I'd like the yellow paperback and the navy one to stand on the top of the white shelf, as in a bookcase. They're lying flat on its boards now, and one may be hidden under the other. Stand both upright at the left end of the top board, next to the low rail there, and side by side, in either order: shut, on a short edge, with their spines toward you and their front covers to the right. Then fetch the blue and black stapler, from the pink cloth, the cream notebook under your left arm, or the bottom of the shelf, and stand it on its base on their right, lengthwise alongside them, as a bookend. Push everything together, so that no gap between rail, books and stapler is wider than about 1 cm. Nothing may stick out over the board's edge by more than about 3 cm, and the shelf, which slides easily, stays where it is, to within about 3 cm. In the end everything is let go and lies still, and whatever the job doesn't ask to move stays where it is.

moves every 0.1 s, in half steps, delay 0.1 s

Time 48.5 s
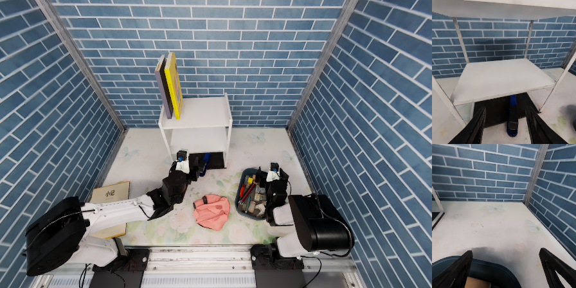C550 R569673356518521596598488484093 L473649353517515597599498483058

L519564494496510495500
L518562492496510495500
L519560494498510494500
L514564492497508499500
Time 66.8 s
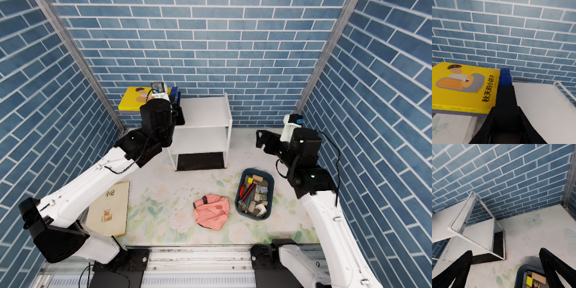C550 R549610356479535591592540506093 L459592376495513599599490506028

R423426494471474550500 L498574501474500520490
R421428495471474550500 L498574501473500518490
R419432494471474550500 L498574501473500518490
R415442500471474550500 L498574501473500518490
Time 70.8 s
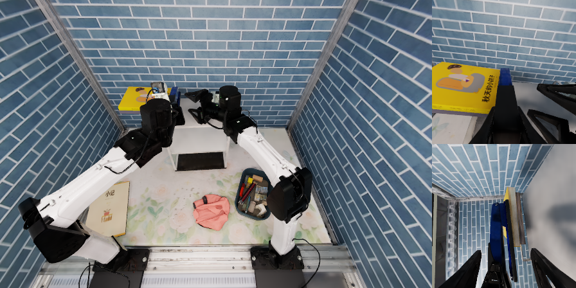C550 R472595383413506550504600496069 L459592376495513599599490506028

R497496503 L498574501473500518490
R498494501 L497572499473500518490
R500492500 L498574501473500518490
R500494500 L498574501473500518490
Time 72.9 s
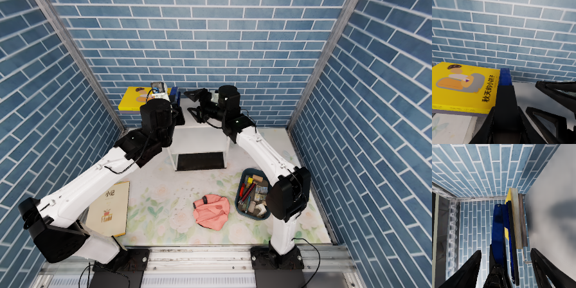C550 R471594384414504550503600497069 L459592376495513599599490506028

R466492528505498496500 L498574501473500518490
R465494524507498495500 L497572499473500518490
R469500518504500494500 L498574501473500518490
R470504517 L498574501473500518490
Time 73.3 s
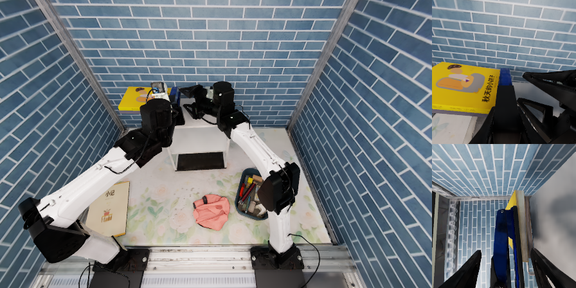C550 R466592388413503549503600500068 L459592376495513599599490506028

R475504517 L497572499473500518490
R479506516 L498574501473500518490
R482508514 L498574501473500518490
R486508513 L498574501473500518490
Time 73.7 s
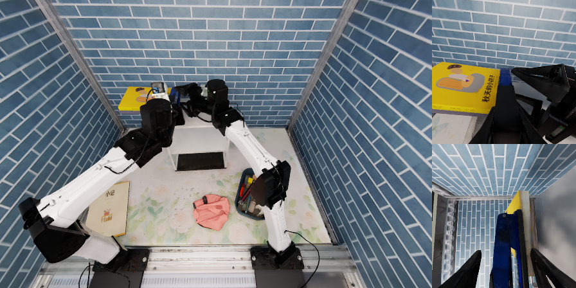C550 R461592391413503549504600500068 L459592376495513599599490506028

R485508511 L498574501473500518490
R492506508 L498574501473500518490
R491508508 L498574501473500518490
R491508508 L498574501473500518490
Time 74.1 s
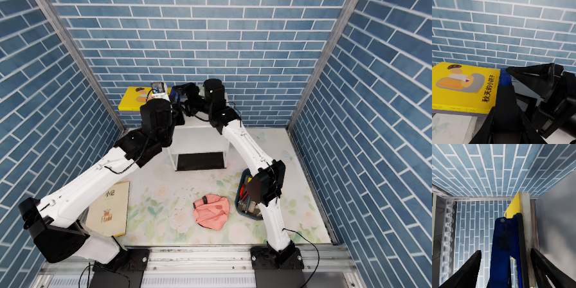C550 R459593392413504549504600500068 L459592376495513599599490506028

R492504506 L498574501473500518490
R495506504 L498574501473500518490
R498504501 L498572501473500518490
L498574501473500518490
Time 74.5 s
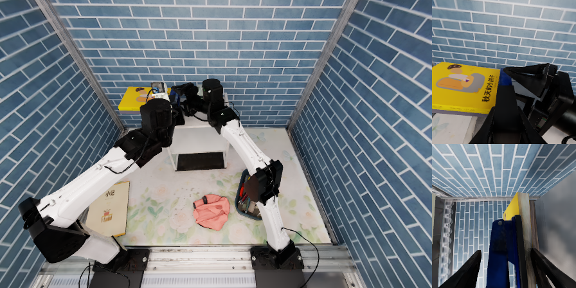C550 R458593393413504549505600500068 L459592376495513599599490506028

L498574501473500518490
L498574501473500518490
R498500501502502499460 L498574501473500518490
R498500501502500499460 L497572499473500518490
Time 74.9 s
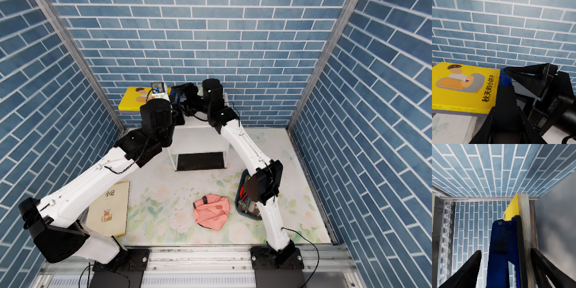C550 R458593393413505549505600500059 L459592376495513599599490506028

R498502501500500500460 L498574501473500518490
R498504501502500499460 L497566499475500517490
R498504501502500499460 L497566499475500517490
R498504501502500499460 L497566499475500517490
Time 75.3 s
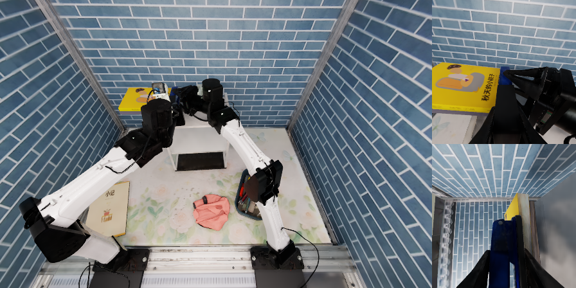C550 R458593393413504550505600500043 L459593376495514599599491507028

R498504501 L497566499475500517490
L497566499475500517490
L497566499475500517490
L497566499475500517490
L497566499475500517490
L497566499475500517490
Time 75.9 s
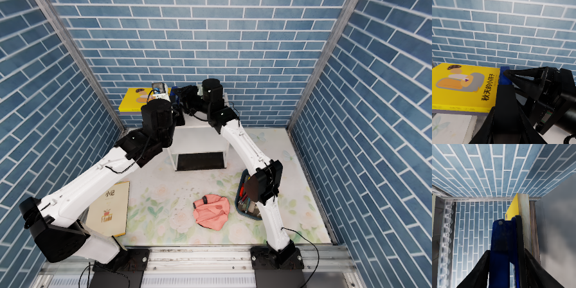C550 R458593393413504549505600501043 L459593376494514599599491507028

R500504500 L497566499475502517490
R501504502 L497564499477502517490
R500504500 L499564498477502517490
R500512500494500496490 L497558499478502514490
R501520502493500494490 L499552498480502513490
R501528502491500493490 L499546498483502512490
R499536503487500490490 L500540500485500511490
R499544503484500489490 L500534500488500507490
R499550503484500487490 L500526500490500507490
R500550504484500487490 L500526500490500507490
R500556504481500486490 L500522500492500506490
R500562504478500485490 L500518500493500505490
R498566505478500484490 L500514500495500504490
R498564505478500484490 L500508500497500503490
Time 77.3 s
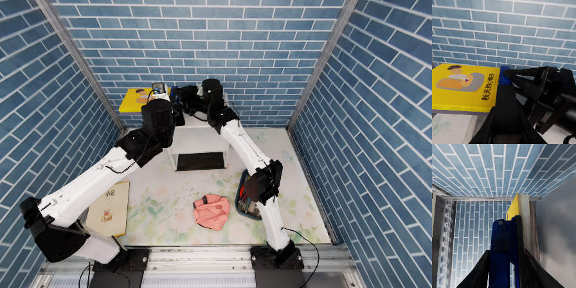C550 R458593393413504549505600501043 L459593376494514599599491507028

R498564505478500485490 L500504500499500503490
R498564505478500485490 L500504500
R498564505479500487490 L500504500
R498564505479500487490 L500504500
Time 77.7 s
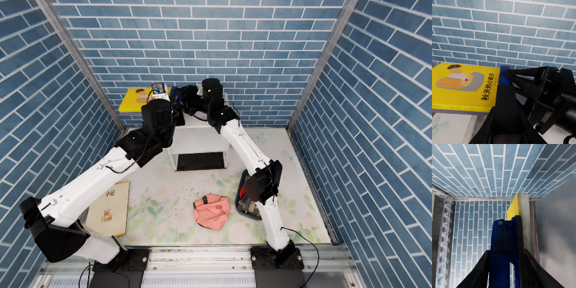C550 R458593393413504549506600501043 L459593376494514599599490507028

R498564505479500487490 L500504500
R498564505479500487490 L500504500
R498562505479500487490 L500504500
R498560505479500487490 L500504500
R498560505479500487490 L500504500
R498560505479500487490 L500504500
R497560503480500489490 L500504500
R498560505480500489490 L500504500
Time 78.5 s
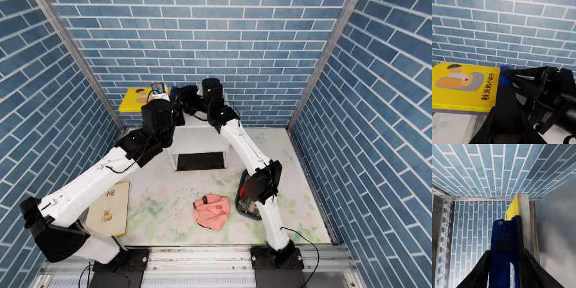C550 R458593393413505549506600501043 L459593376494514599599489507028

R498564505479500487490 L500498500499500503490
R498568505477500488490 L500494500503500501490
R498570505477500486490 L500490500504500498490
R498572505477500486490 L500484500506500498490
R497572503477500486490 L500484500506500498490
R497572503477500486490 L500484500506500498490
R498572505477500486490 L500484500506500498490
R498572505477500486490 L500484500506500498490
R498572505477500486490 L500484500506500498490
R498572505477500486490 L500484500506500498490
R498572505477500486490 L500484500506500498490
R497572503477500486490 L500484500506500498490
R497572503477500486490 L500490500504500498518
R498572505477500486490 L500496500500500500518
R498572505477500486490 L500500500500500500516
R498572505477500486490 L495480493
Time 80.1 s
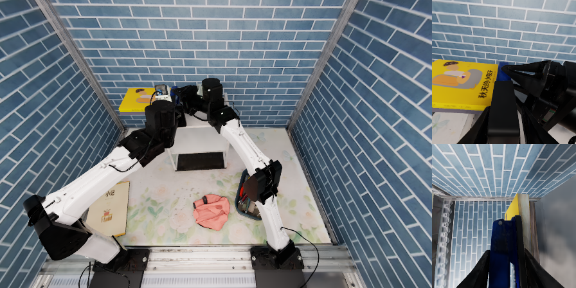C550 R458593393413505549507600502043 L460597377494517598599492507045

R498572505477500486490 L493458488510500493500
R498572505477500486490 L493450488513500490500
R498572505477500486490 L491448489513500490500
R498572505477500486490 L493448488513500490500
R498572505477500486490 L492448486513500490500
R498572505477500486490 L493450488513500490500
R498572505477500486490 L491450489513500490500
R498572505477500486490 L491450489513500490500
R498570505477500486490 L491452489511500491500
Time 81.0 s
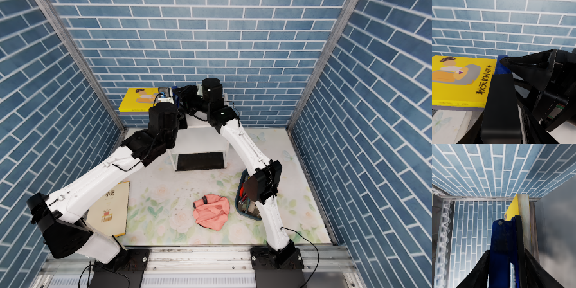C550 R458593393413505549507600502043 L460599377494519598600494507045

R498572505475500487490 L492460492510498493500
R497572503475500487490 L494480496505498496500
R498572505476500489490 L498500501
R498570505476500489490 L499512503
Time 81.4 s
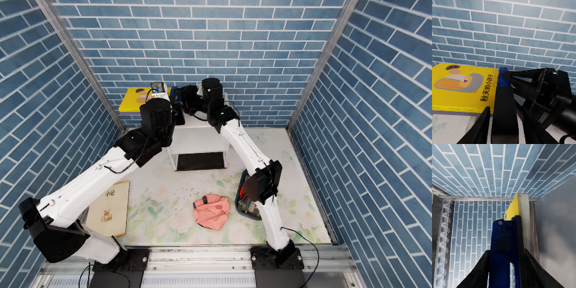C550 R458593393413505550507600502043 L459592376496513599599489506045

R498572505475500487490 L502514504
R498572505475500487490 L501512502
R498572505475500487490 L501512502
R497572503475500487490 L499512503
R498570505475500487490 L499512503
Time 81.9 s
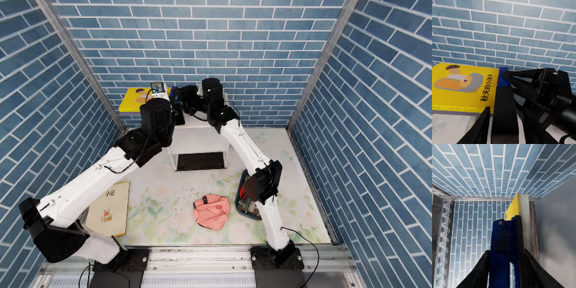C550 R458593393413505550507600502043 L459592376496513599599488506045

R498572505475500487490 L499510503
R498572505475500487490 L502508504
R498572505476500489490 L502508504
R498572505476500489490 L502506504
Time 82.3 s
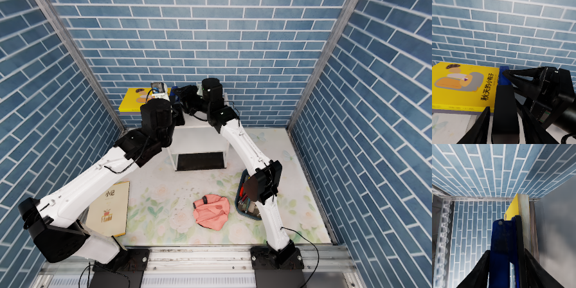C550 R458593393413505550507600502043 L459593376496514599599489506045

R498572505476500489490 L501504502
R498572505475500487490
R498572505475500487490
R498570505475500487490
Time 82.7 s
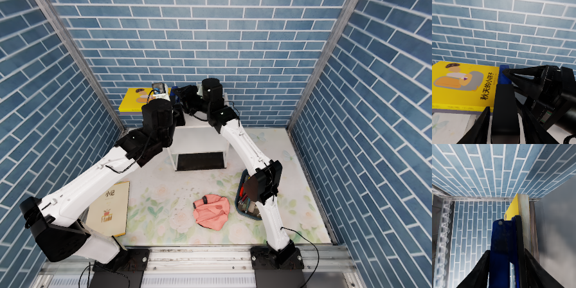C550 R458593393414505550507600502043 L459594376495515599599490506045

R498572505476500489490 L495500485500498500500
R498572505476500489490 L493500468501494502500
R498572505476500489490 L491500445
R498572505475498487490 L493500423502498499500
R498572505475498487490 L488490418505502487500
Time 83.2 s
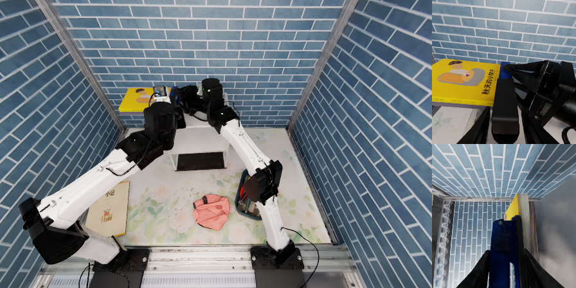C550 R458593393414505550507600502043 L460595372493516599599491508045

R498572505475498487490 L485482426507502475500
R498572505476498489490 L473486448507500462500
R497570503476498489490 L466496467506500454500
R498572505476498489490 L456506480506500447506
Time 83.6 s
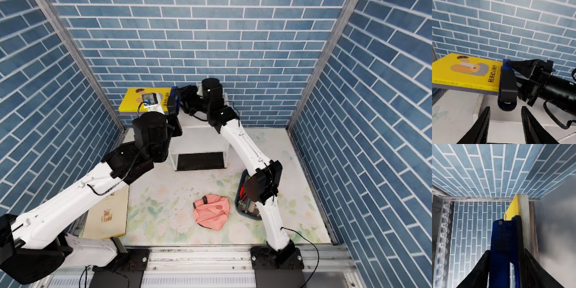C550 R458593393414505550507600502043 L458593362496513599598480507045

R498572505476498489490 L455504487508502442506
R498572505476498489490 L452498490509500440506
R498572505476498489490 L456494489510502439500
R498572505476498489490 L461496491512504438500
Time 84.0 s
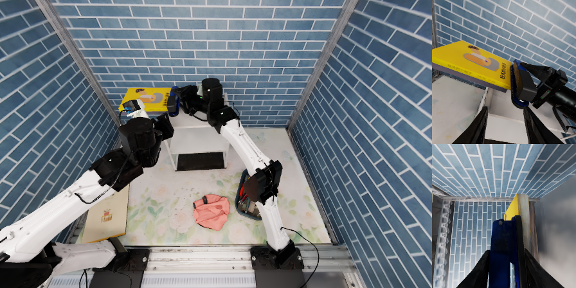C550 R458593393414505550507600502043 L450595360496513599589456510052

R498572505476498489490 L461498491512504438500
R498572505476498489490 L465500494512504438500
R498572505476498489490 L470498496512504438500
R497572503476498489490 L472500497512504438505
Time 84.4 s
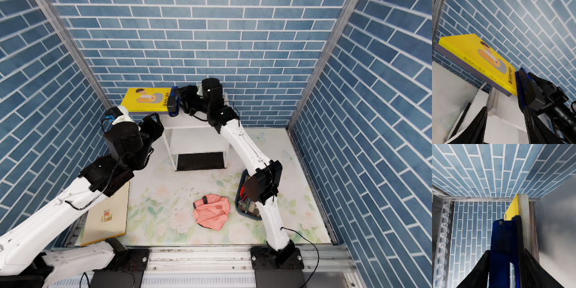C550 R458593393414505550507600502043 L443596359496510599573433509053

R498572505476498489490 L473500499512504438505
R498572505476498489490 L476502500513504440500
R498572505476498489490 L477502501513504440500
R497572503476498489490 L479504502513506440500
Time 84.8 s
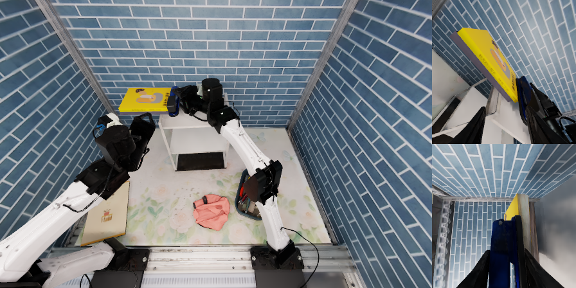C550 R458593393414505550507600502043 L438598360496507600552415508057

R498572505476498489490 L479504502513506440500
R498572505476498489490 L481502502513504440500
R498572505476498489490 L483500501513504444500
R498572505476498489490 L488496498513506455500
